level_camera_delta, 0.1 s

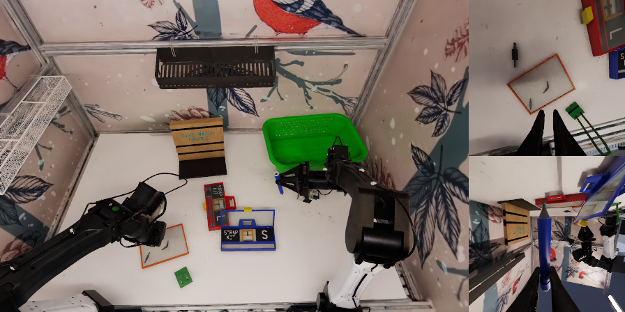R 137 706 482, -94 28 21, -22 2 -98, 13. L -240 771 323, 11 97 22, 98 -6 -21, 14. Camera 876, -1 77 63, 100 1 0

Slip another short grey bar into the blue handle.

R500500500500500500487 L465523477482503511502
